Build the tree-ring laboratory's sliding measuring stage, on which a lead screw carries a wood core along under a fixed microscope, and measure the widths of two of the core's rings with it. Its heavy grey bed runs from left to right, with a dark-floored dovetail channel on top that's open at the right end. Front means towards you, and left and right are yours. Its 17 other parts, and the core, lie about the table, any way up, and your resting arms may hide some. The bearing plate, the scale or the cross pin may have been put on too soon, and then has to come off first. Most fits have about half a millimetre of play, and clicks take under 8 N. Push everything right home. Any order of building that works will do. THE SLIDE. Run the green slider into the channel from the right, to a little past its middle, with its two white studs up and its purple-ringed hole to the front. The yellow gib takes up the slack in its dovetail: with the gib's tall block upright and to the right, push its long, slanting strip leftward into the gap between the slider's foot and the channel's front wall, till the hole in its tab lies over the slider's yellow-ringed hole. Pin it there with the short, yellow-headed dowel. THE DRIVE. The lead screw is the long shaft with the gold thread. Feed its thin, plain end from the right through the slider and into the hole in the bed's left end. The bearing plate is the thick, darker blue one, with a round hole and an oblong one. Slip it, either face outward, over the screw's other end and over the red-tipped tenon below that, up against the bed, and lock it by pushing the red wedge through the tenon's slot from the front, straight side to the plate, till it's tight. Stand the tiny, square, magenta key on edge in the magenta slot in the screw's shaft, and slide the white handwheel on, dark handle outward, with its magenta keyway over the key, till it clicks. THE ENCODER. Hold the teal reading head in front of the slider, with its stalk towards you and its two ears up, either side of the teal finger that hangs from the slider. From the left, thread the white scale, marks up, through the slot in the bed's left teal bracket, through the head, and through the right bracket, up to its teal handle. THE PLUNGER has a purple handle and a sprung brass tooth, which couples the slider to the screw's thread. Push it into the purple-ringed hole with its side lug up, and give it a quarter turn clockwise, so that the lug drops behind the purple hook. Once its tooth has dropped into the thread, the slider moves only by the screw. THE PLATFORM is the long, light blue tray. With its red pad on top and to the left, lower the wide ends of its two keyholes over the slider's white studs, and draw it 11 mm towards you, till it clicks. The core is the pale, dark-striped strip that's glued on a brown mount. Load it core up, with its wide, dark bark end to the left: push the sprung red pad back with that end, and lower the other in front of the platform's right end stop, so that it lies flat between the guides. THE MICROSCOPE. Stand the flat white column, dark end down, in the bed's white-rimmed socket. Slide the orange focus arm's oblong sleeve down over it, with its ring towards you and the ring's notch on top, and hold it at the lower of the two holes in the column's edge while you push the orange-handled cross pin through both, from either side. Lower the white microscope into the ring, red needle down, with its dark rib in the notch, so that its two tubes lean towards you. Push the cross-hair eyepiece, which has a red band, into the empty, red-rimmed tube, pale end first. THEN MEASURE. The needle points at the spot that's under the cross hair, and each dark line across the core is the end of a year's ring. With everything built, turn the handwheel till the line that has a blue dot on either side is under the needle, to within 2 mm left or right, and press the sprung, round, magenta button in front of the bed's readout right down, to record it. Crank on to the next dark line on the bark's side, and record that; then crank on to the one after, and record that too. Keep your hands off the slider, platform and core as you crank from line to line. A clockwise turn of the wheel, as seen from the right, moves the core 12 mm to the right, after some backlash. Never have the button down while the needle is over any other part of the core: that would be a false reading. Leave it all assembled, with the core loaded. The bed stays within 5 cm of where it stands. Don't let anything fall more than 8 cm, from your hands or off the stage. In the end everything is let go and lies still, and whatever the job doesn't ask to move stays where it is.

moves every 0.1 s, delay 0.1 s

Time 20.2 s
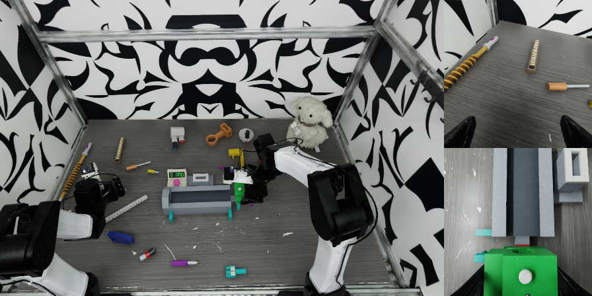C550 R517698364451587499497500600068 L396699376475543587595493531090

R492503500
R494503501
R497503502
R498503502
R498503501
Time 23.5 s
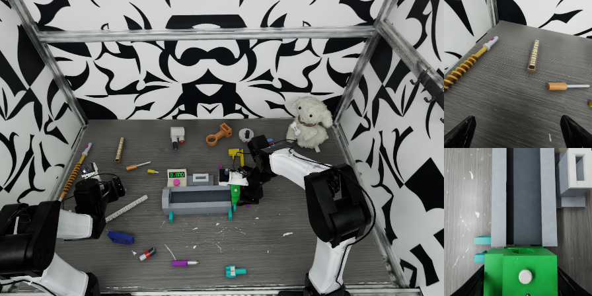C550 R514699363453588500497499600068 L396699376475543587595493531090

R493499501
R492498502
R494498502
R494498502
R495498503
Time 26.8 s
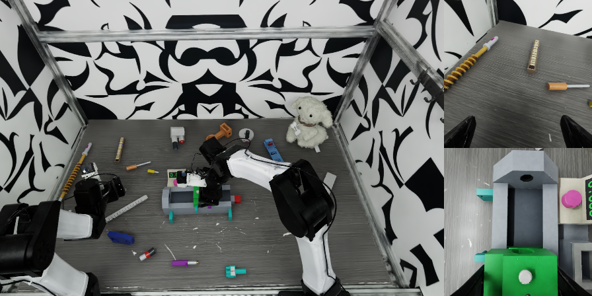C550 R482699362453588499496499600068 L396699376475543587595493531090

R487500502
R489500501
R490500501
R491500502
R492500502
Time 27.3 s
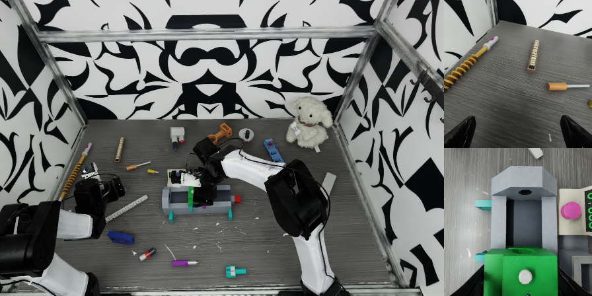C550 R477699362453588499497499600068 L396699376475543587595493531090

R494501503
R496501504
R498501504
R499501503
R499501503
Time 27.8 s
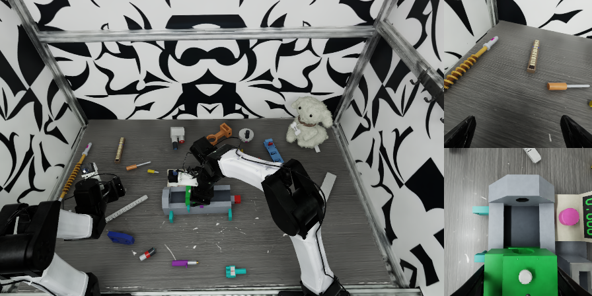C550 R476699362453588499497499600068 L396699376475543587595493531090

R499501503
R499501503
R499501503
R499501503
R499501503
R499501503
R499501503
R499501503
R499501503
R499501503
R500500501500500500490
R501500499499500499490
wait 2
R501500499500500500523
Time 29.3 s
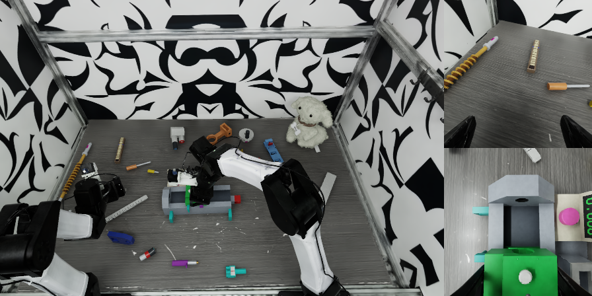C550 R475699362454589499498500600068 L396699376475543587595493531090

R501500499500500500523
R501499499500500500517
R503500495
R504501494497499499500
R504501494497499499500
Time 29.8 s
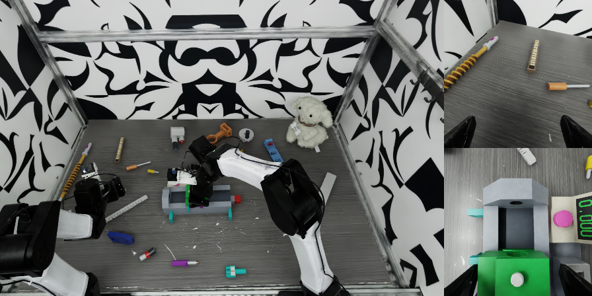C550 R475699364453588501498497600089 L396699376475543587595493531090

R504501494497499499500
R503501495
R502500496
R501499497
R500499498
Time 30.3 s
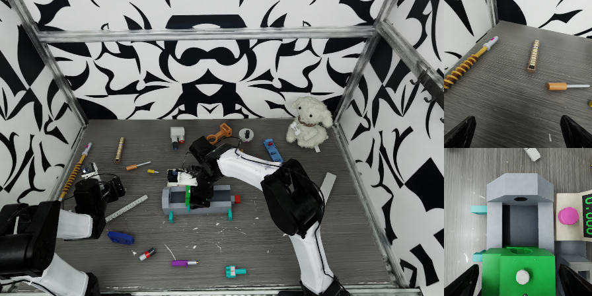C550 R476699363455589499497499600089 L396699376475543587595493531090

hold
hold
hold
hold
R504493502 L501502500495505503500
R509487503501501500500 L502503500491510505500
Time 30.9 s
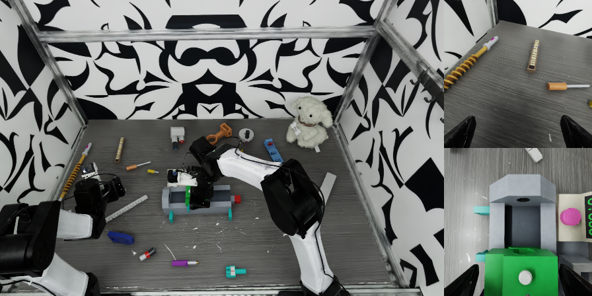C550 R476699362454589498497500600089 L396699376475544586595494531090

R512479503 L504503499487515507500
R513470505 L505498500487519507500
R510464511504501501500 L509497497487522507500
R505461516505501502500 L511499493486524507500
R503462522506502502500 L514500488485525506500
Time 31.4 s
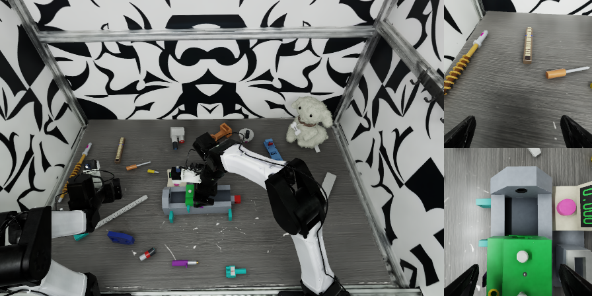C550 R479695363456590498498501600089 L396700375485554583599504515090

R503465525507503501500 L516498486486526505500
R506467531507504500460 L517494485488525503500
R509471534507504498460 L517493483489525501500
R510481531505504496466 L516493484491521500500
R518499532504504494486 L516491482493521499500
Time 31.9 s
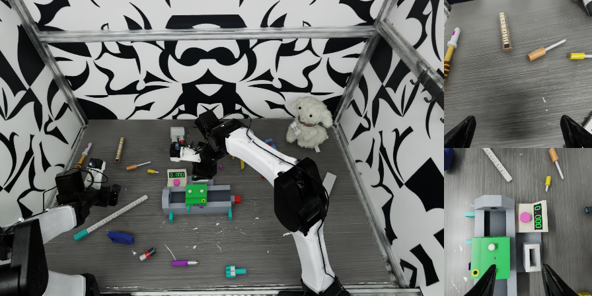C550 R478678375450586508501491600047 L399698371503565576599510488090

R525512533503504494493 L518488480494522499500
R525516531503504494500 L516486482495520498500
R527518534504504495500 L517481482497520498500
R526519535505503496500 L519480481498520496500
R526520536506502496500 L520479478498520496500
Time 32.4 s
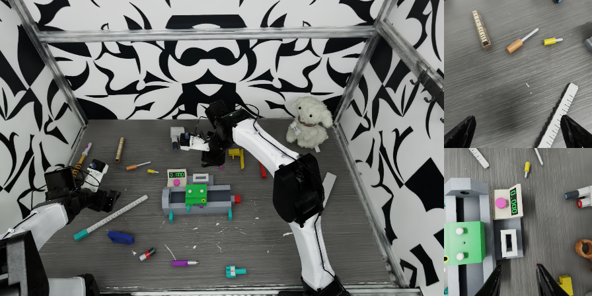C550 R486680386454588513505488599037 L403695365518570569594508467090

R528521539507502497500 L521476476499520495500
R529521540507503497500 L523474475500521494500
R528520538508502497500 L523473474500520493500
R529521537508502497500 L525470472502520492500
R530522536508502497500 L527467470503520491500
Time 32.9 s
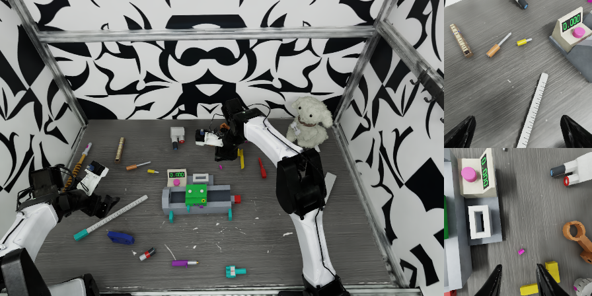C550 R497687398456588519508483598037 L408687358534570563586505449090

R531523534507502496500 L527465469504519490500
R532525531506502496500 L528462469505519489500
R531526527505502496500 L529461468506518488500
R528524524504502496500 L529462469506517488500
R521520517503502496500 L525470475504513490500
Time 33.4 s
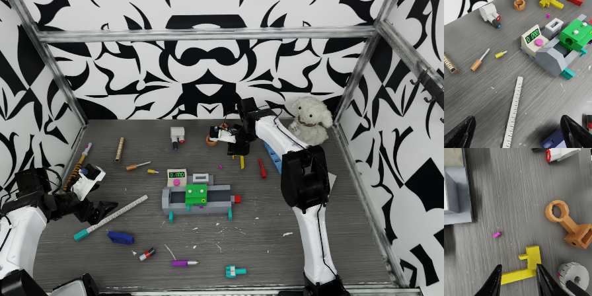C550 R508692409458587526510476597037 L414676349550564559575503434090

R519520515503501496500 L519479483502509492500
R518519514503501496500 L514487489501506493500
R519519514502502496500 L510489493501504494500
R517519511501502497500 L508489495502503495500
R516519509500502497500 L507489496501502495500
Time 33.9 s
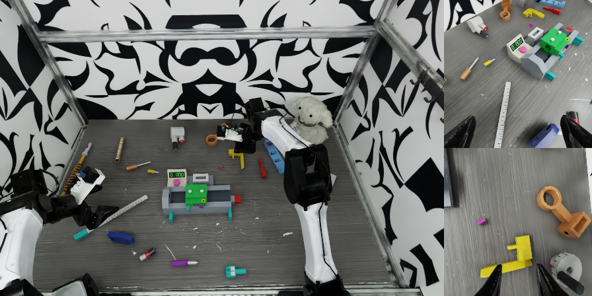C550 R514695413459587529510473596037 L418672345557561556570501428090

R513516508501502497500 L506489496501502495500
R512516508501502497500 L505490497502502496500
R512516507501502497500 L503493498502501497500
R513518507500502497500 L502497498
R514519506500502497500
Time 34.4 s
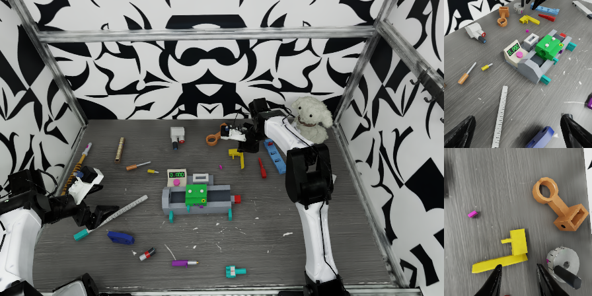C550 R517696416460586531511471595037 L419670345560557556568499427090

R512518506499502497500
R510516504499502497500
R507515503499501497500
R506512503500501497500
R505511503500502497500
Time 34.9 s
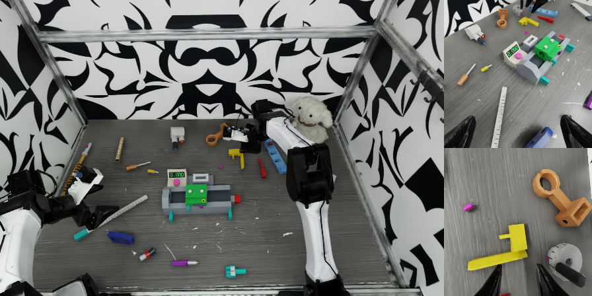C550 R519699417460587531511471595037 L419669344561556556568499427090

R505511503500502498500
R505510502
R504508501
R503506500
R502502500
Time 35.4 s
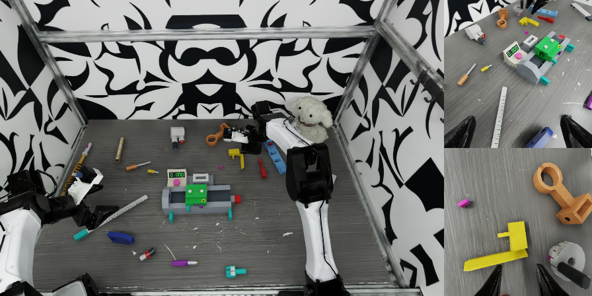C550 R520701417462587531511471595037 L419669344561556556568499427090

R500500500
hold
hold
R494508503
R490514505
R487518506499499500500
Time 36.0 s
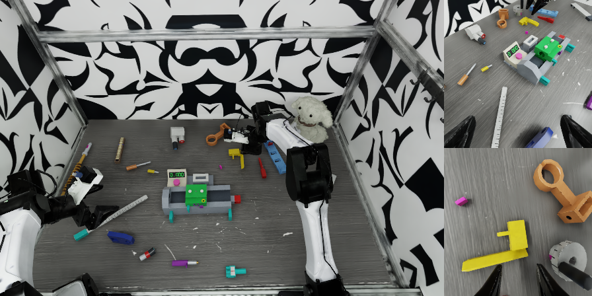C550 R521702418463587531511471595037 L419669344561556556568499427090

R488516507
R487508508
R487501508
R487500507
R489500506
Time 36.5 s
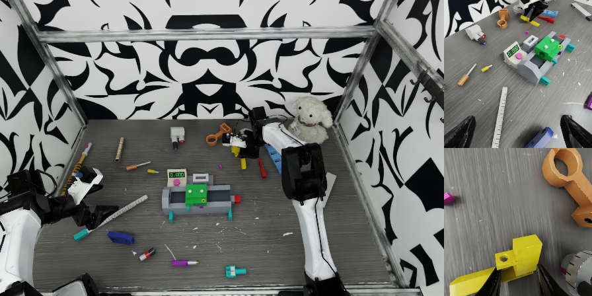C550 R519710419463588529511473596037 L419669344561556556568500427090

R490501505
R490502505
R489502505
R490502505
R492500504
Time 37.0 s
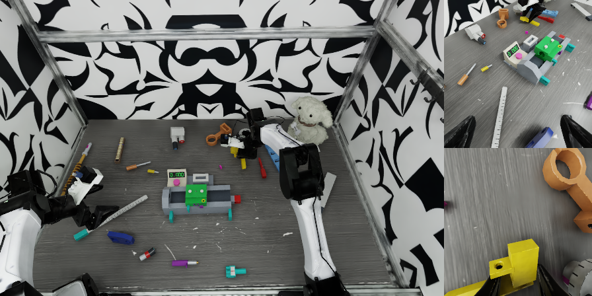C550 R518712420463588530511472595037 L419669344561556556568499427090

R494499503
R494499502
R494499501
R494499501
R494500501
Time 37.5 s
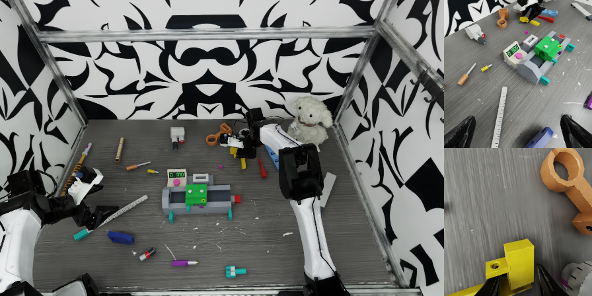C550 R517712421463588531511471595037 L419669344561557556568499427090

R495500500
R497500499
hold
hold
hold
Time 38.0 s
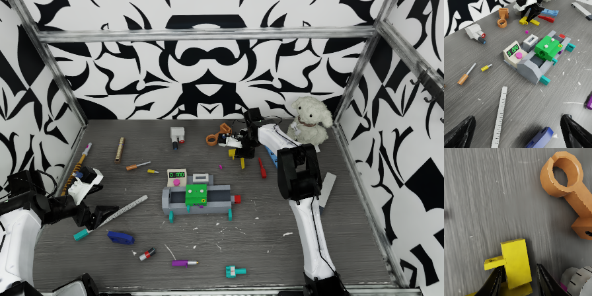C550 R516712421463588531511471595037 L419670344560557556568499427090

R501500499500500500475
R501500499500500500475
R501500499500500500483
R501500499500500500484
R501500499500500500484
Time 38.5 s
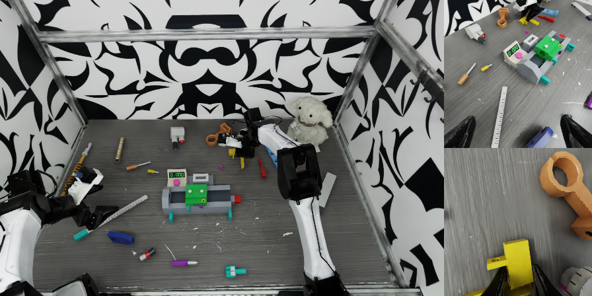C550 R516712421463588531511471595029 L419670344560557556568499427090

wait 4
R501500499500500500514
R500500499500500500509
R500500499500500500506
R500501497
R501500497
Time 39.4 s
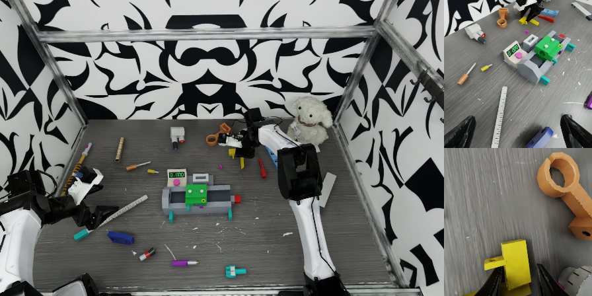C550 R516712422462587532511470595037 L419670344560557556568499427090

R501500497
R501500497
R500500497
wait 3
R507489495
R514478492499501500500
R518468490
R517457492
R513459501505500501500
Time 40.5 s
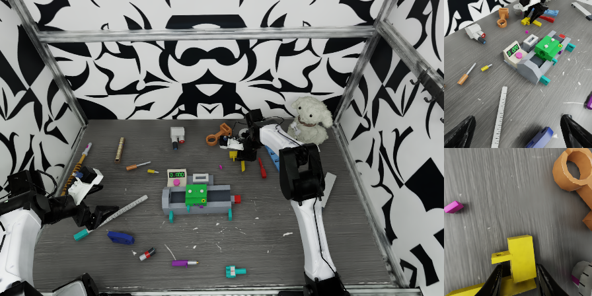C550 R518711416464590526511476597036 L419670344560557556568499427090

R508464507507499502500
R502474510507499502500
R500481510506499502500
R500482511506499502500
R500481512507499502500
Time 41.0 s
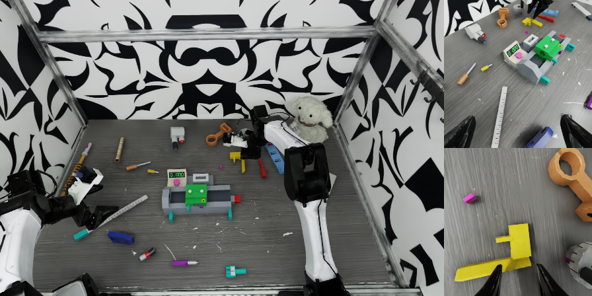C550 R521706414465590526512477597036 L419670344560557556568499427090

R500482512507499502500
R499482512507499502500
R498483511506499502500
R497486508505499502500
R497492505503500502500
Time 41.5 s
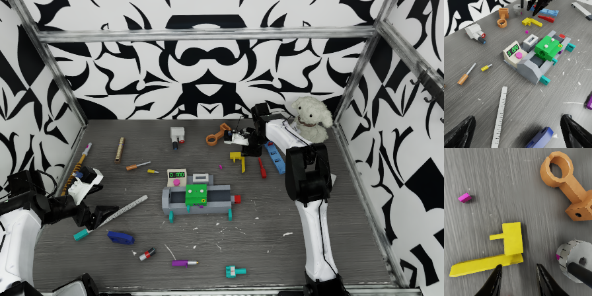C550 R521703417464589529511473596036 L419670344560557556568499427090

R499499501
R499503499
R500505498
R501505497
R501505497
R501505497
R501505497
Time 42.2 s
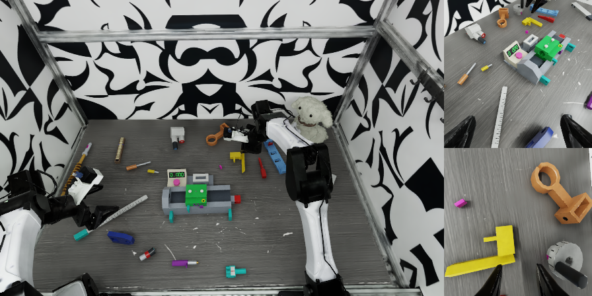C550 R520700418462587532511470595036 L419670344560557556568499427090

R501504498
R500503499
hold
hold
R502501497496499500500
R504500495493499500500
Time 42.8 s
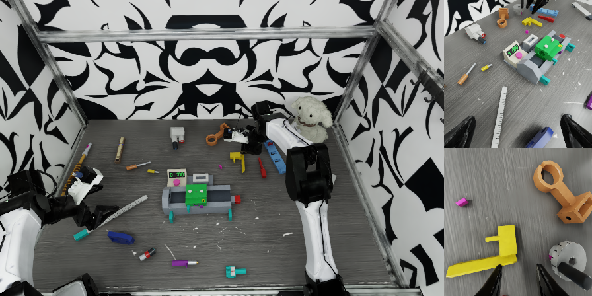C550 R521701417463587531511471595036 L419670344560557556568499427090

R506500493491499500500
R507504492490498500500
R507515488486497499500
R505522487486497499500
R503523488489497498500
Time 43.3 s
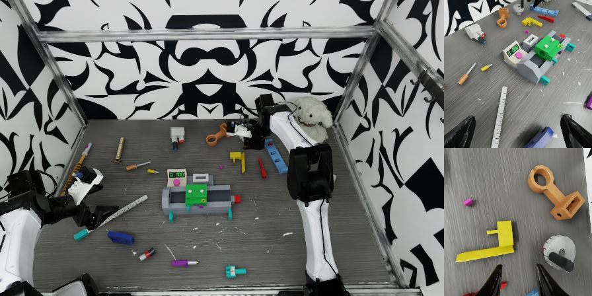C550 R523695418461588527512476596036 L419670344560557556568499427090

R501521488491497498500
R500518492494497499500
R499517495495498499500
R499517497496498499500
R499515497496498499500
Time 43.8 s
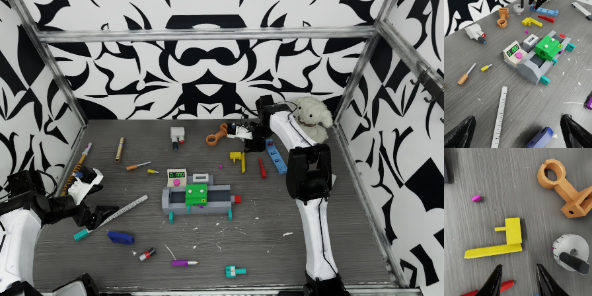C550 R523698415461590521511482598036 L419670344560557556568499427090

R499509498
R499502499
R499497500
R499497500
R499498500
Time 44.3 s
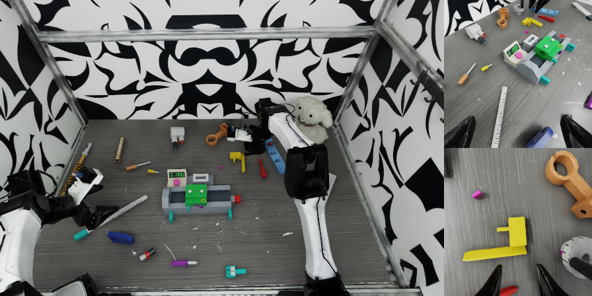C550 R523701415462591518509484598036 L419670344560557556568499427090

R499498501
R500498501
R500498501
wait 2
R495508501
R491515502
R489520501500500500500
R489525501
R489529499
R492528500
R494525500
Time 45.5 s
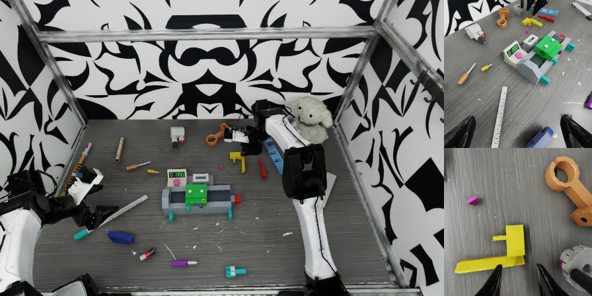C550 R520704416461590520508482598036 L419670344560557556568499427090

R497521500
R496519499
R496520499
R495522498
R496522498497501499500
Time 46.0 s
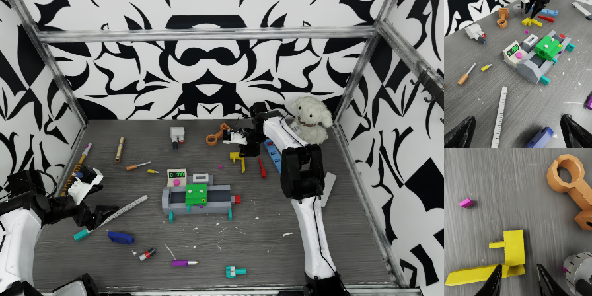C550 R519706417461590520508481598036 L419670344560557556568499427090

R498520497497501499500
R499516497497501499500
R499513498
R499512498
R499511498
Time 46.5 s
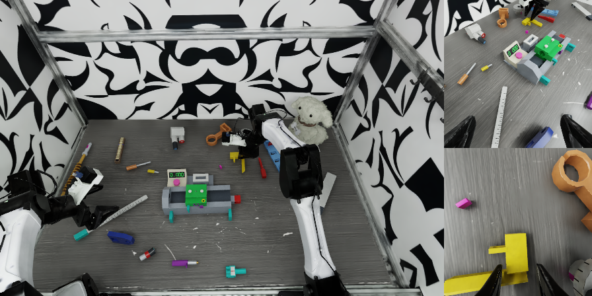C550 R518709417461590519507482598036 L419670344560557556568499427090

R499510498
R499508498
R500505498
R501503499
R502501499
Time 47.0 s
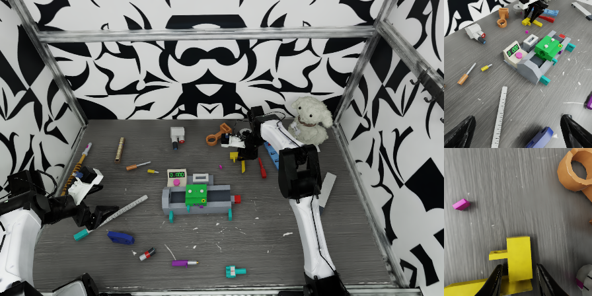C550 R518712416461590518508484598036 L419670344560557556568499427090

hold
R501500500500501500475
R501500500500501500475
R501499500500500500486
R501499500500500500486
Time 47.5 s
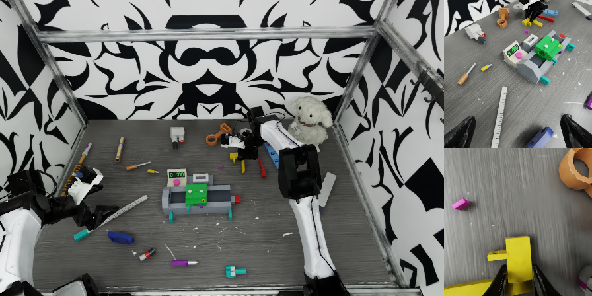C550 R518712416461590518509485598026 L419670344560557556568499427090

R501499500501500500486
hold
hold
hold
hold
R500489499 L515502504495502496460
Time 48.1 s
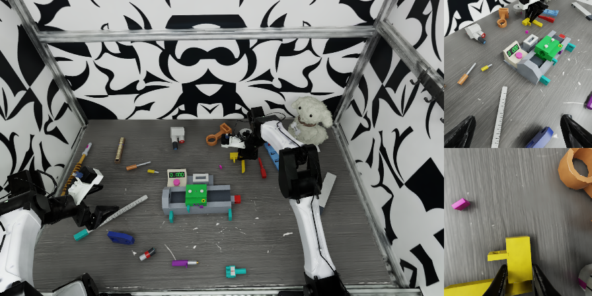C550 R518712416461590518509484598026 L419670344560557556568499427090

R500478499 L530503507491504491460
R500474499 L533504508490505490465
R496461494502503499490 L534504508488503489486
R490449491504505499490 L535504507487502488492
R488444490505506499490 L534503506488502489500
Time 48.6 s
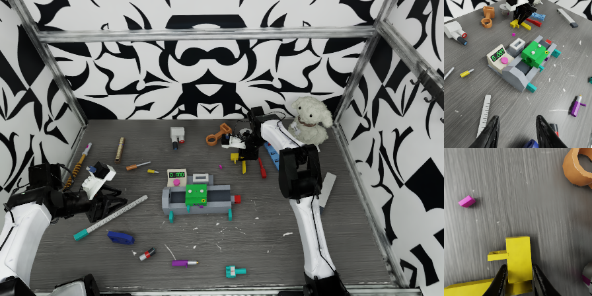C550 R519711414463592516510487599026 L430671346569556545562484423037

R485435487508508500490 L534503504488502490500
R486434484509510501490 L534501503488501490500
R488437479509512500490 L538501501487502490500
R489439479510513501490 L538502500486503490500
R490442479512513502490 L537502500485503490500
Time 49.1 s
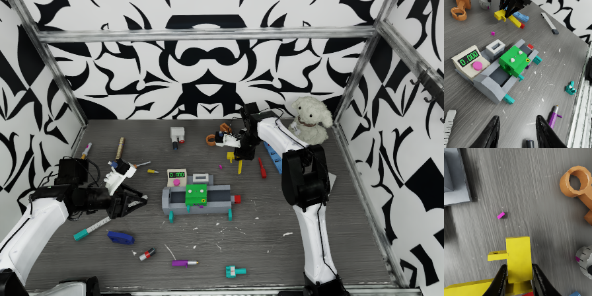C550 R514697404469593521518484597026 L444674345578555531555464425037

R492444477512514503490 L537502499485503491500
R495446477513515504490 L536503498486503491500
R496447476513515505490 L535503499486504491500
R497449475513515506490 L534505499486504492500
R499453474514515507490 L534507498485505493500
